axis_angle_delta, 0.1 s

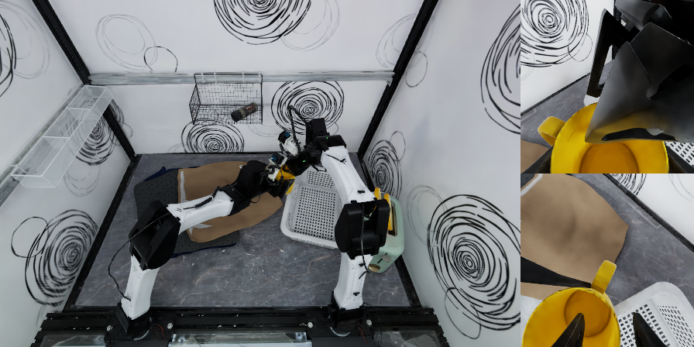R 471 -175 224, 41 46 -79, 73 -68 -1, 44. L 440 -152 205, 63 -71 -32, -75 -66 0, 79. Camera -124 -61 881, 65 -1 -76, -2 -100 0

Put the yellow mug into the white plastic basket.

right position: 0.7 -0.2 -0.9; rotation: -0.42 -0.04 -0.91 1.5; gripper: 4.4
left position: -0.2 -0.1 0.2; rotation: 0.89 -0.46 0.05 0.3; gripper: 3.7
